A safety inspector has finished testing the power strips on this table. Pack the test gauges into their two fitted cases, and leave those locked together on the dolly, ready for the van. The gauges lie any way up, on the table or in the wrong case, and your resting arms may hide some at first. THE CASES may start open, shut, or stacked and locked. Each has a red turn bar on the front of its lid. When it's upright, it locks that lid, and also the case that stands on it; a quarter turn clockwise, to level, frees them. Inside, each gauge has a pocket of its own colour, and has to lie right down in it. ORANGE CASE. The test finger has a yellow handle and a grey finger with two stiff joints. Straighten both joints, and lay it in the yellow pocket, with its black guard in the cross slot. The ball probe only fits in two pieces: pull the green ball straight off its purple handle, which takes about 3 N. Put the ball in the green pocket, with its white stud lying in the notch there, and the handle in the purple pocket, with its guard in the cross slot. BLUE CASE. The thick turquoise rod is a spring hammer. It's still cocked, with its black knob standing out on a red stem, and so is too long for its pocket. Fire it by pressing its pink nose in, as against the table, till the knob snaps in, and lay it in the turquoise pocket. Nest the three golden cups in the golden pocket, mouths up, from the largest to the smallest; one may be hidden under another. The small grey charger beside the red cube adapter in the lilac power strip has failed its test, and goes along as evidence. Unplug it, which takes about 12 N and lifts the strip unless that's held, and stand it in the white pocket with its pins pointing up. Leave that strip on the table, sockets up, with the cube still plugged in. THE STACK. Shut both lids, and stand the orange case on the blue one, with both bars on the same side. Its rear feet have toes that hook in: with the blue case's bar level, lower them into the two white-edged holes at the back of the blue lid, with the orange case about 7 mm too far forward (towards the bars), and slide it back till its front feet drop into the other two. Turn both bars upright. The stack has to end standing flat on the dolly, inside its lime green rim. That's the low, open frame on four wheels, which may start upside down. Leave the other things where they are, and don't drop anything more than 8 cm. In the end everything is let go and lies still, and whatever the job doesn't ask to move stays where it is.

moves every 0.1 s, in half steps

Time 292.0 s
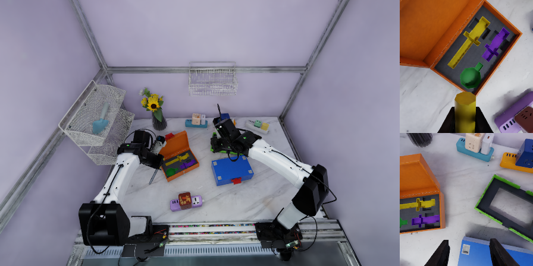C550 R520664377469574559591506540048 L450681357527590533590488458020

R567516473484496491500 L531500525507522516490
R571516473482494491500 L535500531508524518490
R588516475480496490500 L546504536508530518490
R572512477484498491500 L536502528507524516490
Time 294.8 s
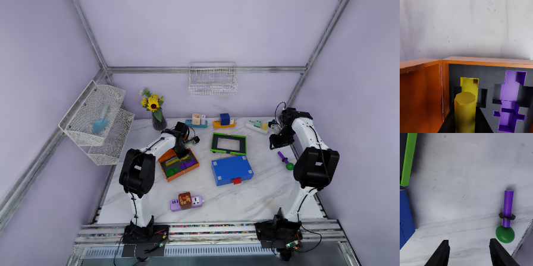C550 R604686382494599508596504526048 L475702383514596525550515415020

R568550504478496491500 L496512505
R567550506477496493500 L497512503
R561548503477496493500 L497512503
R543534494481496494500 L495512502
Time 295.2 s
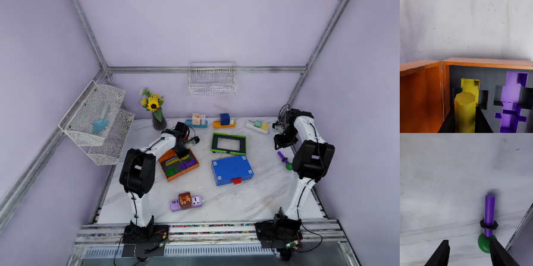C550 R615694387497600502597502525048 L475703383513596525549515414020

R535528488481496494500 L496508500
R528522485482496497500 L496504500
R530522491482496497500
R528524485482496497500
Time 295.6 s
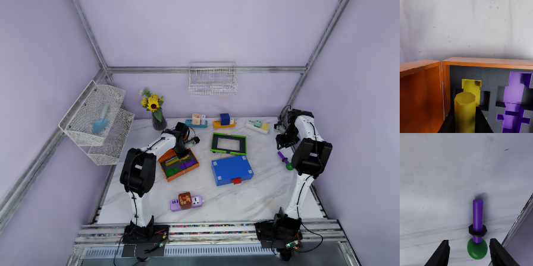C550 R620697390499600498597501525048 L475703384513596525549516414020

R521522480482496497500
R515516478484496498500
R512512481486496498500
R512514481486498498500
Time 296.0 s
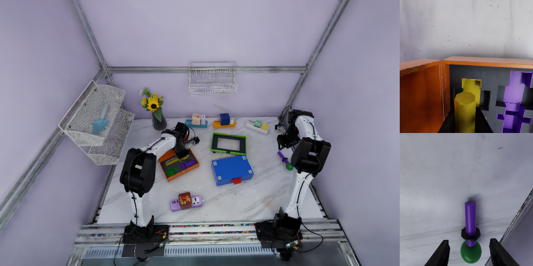C550 R623699391501600496597500525048 L474703384512596525549516414020

R512516481485498500500
R513516479485498500500
R507512477485498500500
R502508475487496501500
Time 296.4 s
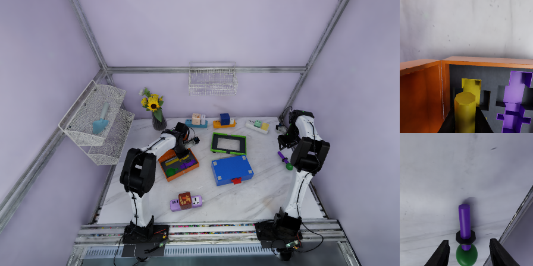C550 R625701391501600495597500524048 L474703384512596525549516414020

R498504473487496501500
R497504475487496501500
R497504475487496501500
R497504475488498502500
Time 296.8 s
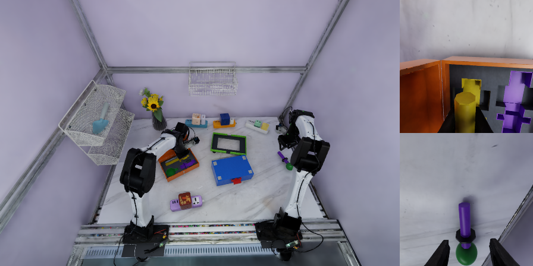C550 R625701390501600493597501525048 L474703384512596525549516414020

R498506480489498500500
R498506484491498501500
R498506488
R499506493
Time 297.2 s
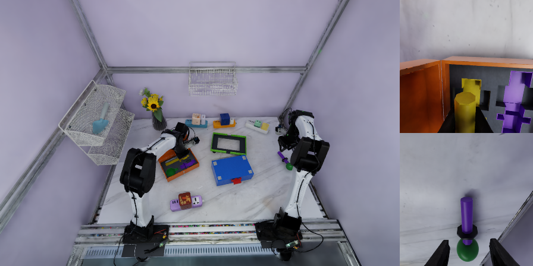C550 R625701388501599489597502526048 L474703384512596525549516414020

hold
hold
hold
R499528497 L503504499494500498490
R500552494498502499500 L505508498491502494490
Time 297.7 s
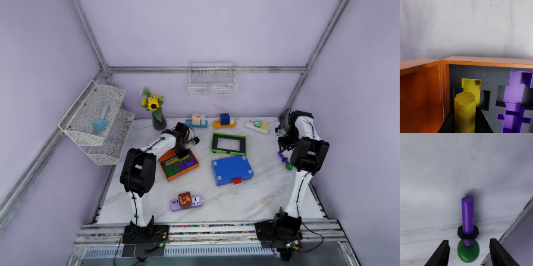C550 R624704387500599487597503526048 L474704383512596524549515414020

R500554496 L505510498490502494490
R506544507506502496500 L508506501492502493490
R509536515510502496500 L511500505496502494490
R508536512508502497500 L511502505498502495490
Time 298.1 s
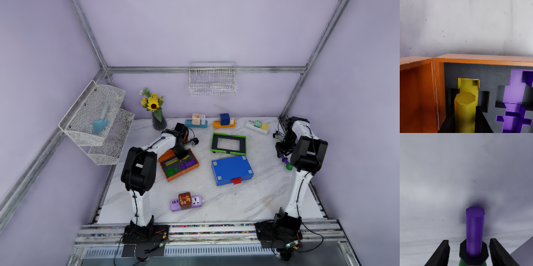C550 R624712384500599484597504526048 L474706383513597521550512414020

R508528512508502497500 L511506505498502495490
R509518515508502497500 L511506505498502495490
R506512511508502497500 L511512505498502495490
R506508511505502498500 L511518505498502495490
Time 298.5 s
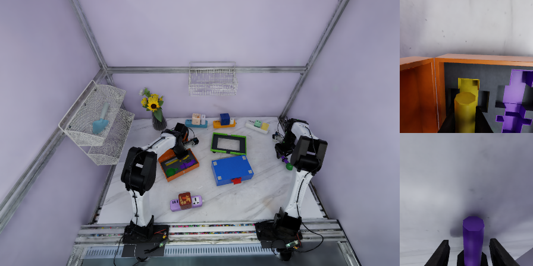C550 R624715385501599485597503526048 L474706383513597521550511414020

R503506508 L511520505498502495490
R505502509 L511526505498502495490
R505502509 L511532505498502495490
R505502509 L511536505498502495490
R503500508 L511536505498502495490
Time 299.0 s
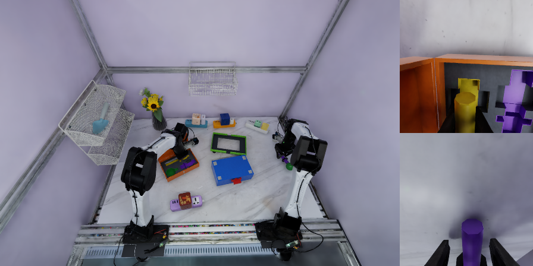C550 R625715386501599486597503526048 L474706383513597521550511414020

R502500505 L511536505498502495490
L511536505
L511536505
L511536505
